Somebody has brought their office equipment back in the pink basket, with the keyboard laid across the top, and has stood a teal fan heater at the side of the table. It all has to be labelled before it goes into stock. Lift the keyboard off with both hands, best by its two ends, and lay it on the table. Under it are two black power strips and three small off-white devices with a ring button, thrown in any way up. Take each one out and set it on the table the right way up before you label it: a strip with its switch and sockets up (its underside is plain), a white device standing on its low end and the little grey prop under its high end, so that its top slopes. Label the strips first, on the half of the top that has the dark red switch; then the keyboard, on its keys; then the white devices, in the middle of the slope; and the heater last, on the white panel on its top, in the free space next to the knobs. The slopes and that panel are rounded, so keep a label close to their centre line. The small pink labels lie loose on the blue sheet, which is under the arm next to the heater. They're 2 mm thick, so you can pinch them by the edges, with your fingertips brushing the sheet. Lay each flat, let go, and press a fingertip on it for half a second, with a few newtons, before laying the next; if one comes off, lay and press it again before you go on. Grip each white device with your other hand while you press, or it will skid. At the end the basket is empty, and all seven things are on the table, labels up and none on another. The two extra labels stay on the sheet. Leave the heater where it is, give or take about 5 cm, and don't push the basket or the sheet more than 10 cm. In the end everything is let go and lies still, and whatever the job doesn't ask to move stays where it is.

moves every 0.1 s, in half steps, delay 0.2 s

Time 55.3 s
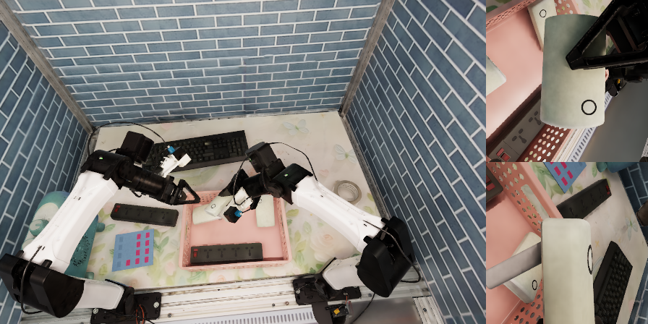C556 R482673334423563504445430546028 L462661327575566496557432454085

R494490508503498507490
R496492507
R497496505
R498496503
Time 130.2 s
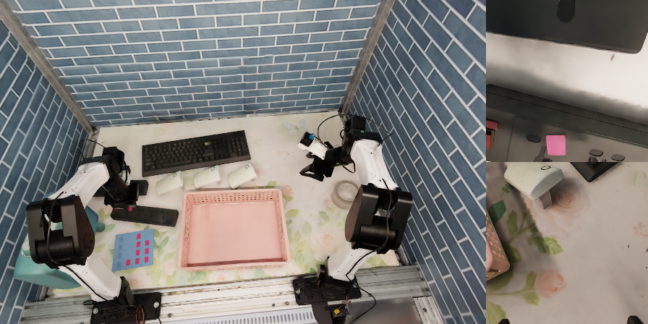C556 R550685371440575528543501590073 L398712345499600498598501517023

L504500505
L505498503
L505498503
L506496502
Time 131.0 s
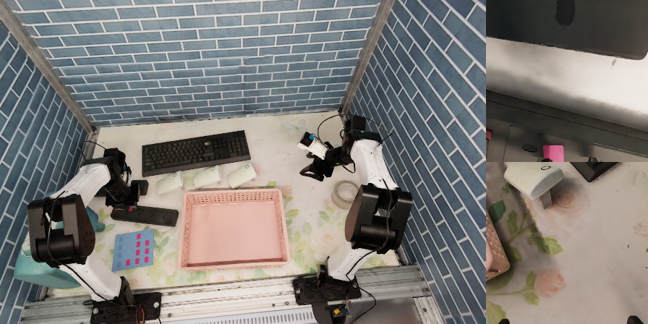C556 R550685371440575528543501590073 L398714346499600498598501518023

hold
hold
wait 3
L499498502
L498498503
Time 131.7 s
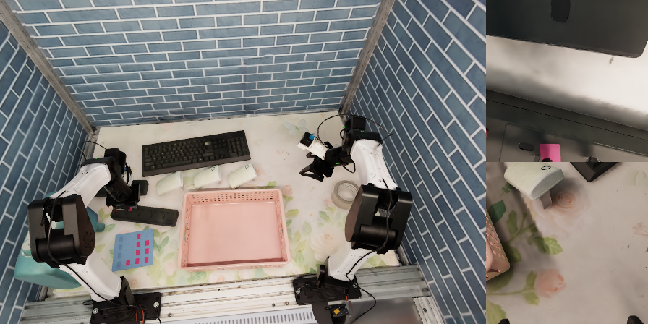C556 R550685371440575528543501590073 L398714345500600498598501518023

L499498504
L499504504
L499510504
L499512502
L500516500
L502520494498500499500
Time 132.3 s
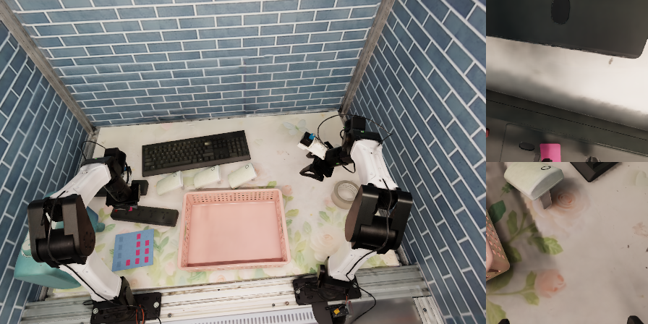C556 R550685371440575528543501590073 L398713346500600498598501518023

L502524489495500497500
L504528483492500497500
L503526485492500497500
L502520487
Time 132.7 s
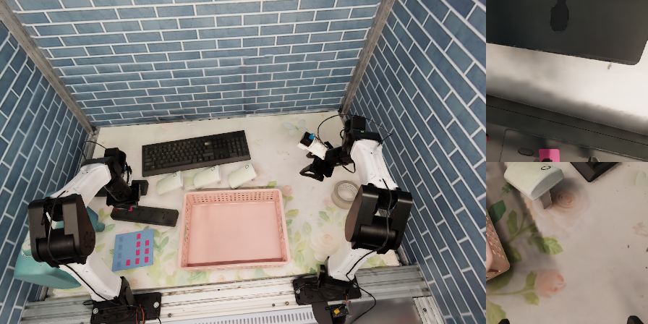C556 R550685371440575528543501590073 L398714346500600499598500518023

L502518487
L500518488
L502518487
L500516488
L502516489
L503516488
L503516488
L502514487
L502514487
L502516487
L503516488
L503514488
L503514488
L500502493497500501500
L498488499502500501500
L497466501
L497444501
L500412493
L504386491
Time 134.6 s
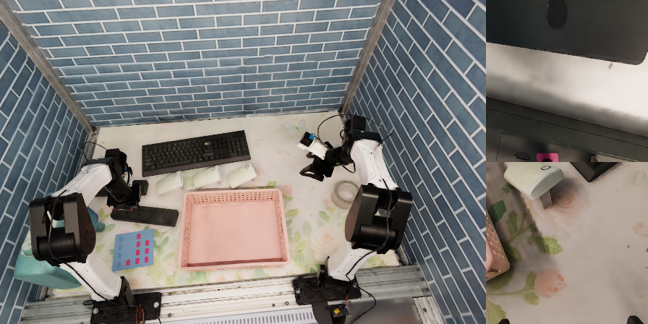C556 R550685371440575528543501590073 L398715346500600497598500518023

L512404460506500502500
L517430430506500502500
L523458410
L518476428
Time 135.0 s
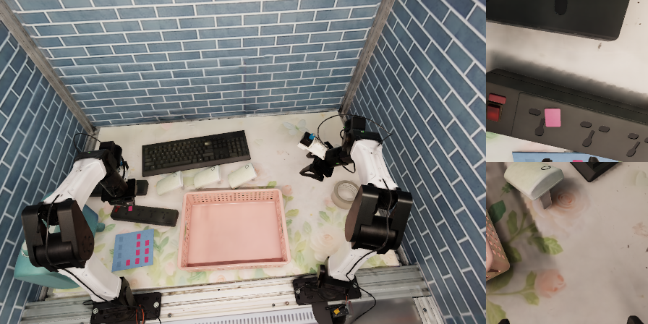C556 R550685371440575528543501590073 L399704344500600498598500518023

L515484445
L511488457
L511490457
L510486466508500503500
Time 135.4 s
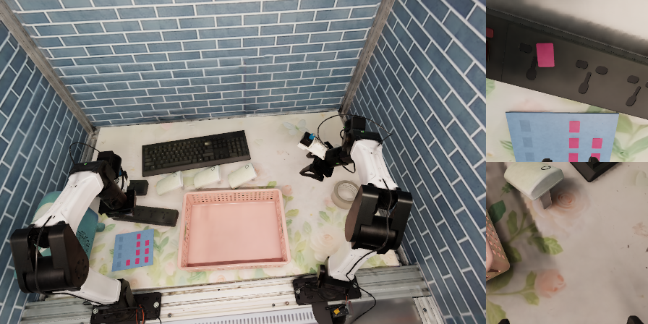C556 R550685371440575528543501590073 L402702332501600496598500518023

L508484474508500503500
L506486480508500503500
L504486483506500502500
L504488483506500502500
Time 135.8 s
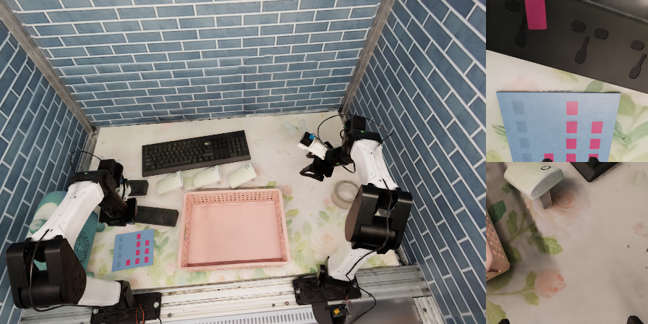C556 R550685371440575528543501590073 L404702326501600496599500517023

L504488483506500502500
L504488483506500502500
L503486488508498503500
L502484494508498503500
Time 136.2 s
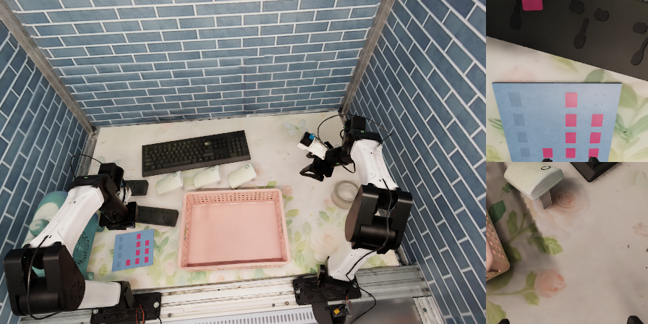C556 R550685371440575528543501590073 L405703323501600496599500517023

L499486497506498502500
L497486501506498502500
L497486501506500502500
L497486501506500502500
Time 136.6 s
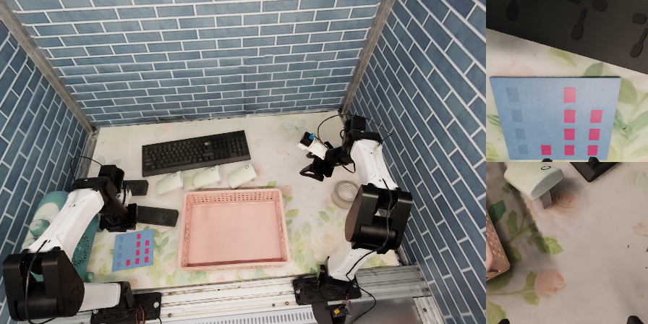C556 R550685371440575528543501590073 L405703322500600496599500517023

L497488501
L498490499
L498496499
hold
hold
